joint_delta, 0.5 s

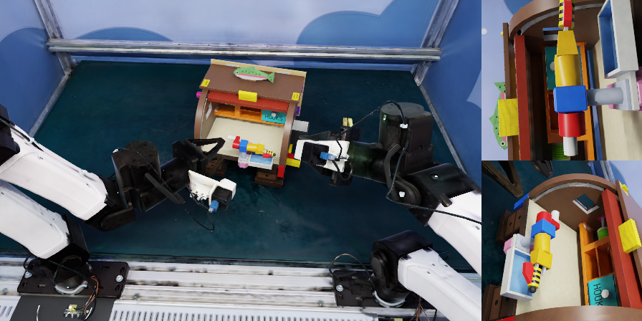R joints 22 27 25 -19 -31 -64, 184 -138 203, 55 77 -33, 65 -14 75, 28. L joints -58 75 10 62 -13 92, 216 33 154, 71 -70 -7, -2 8 -100, 43. Camera -296 -34 686, 67 3 -74, 4 -100 0

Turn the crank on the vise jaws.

R500500500500500500501 L508614493650499511501
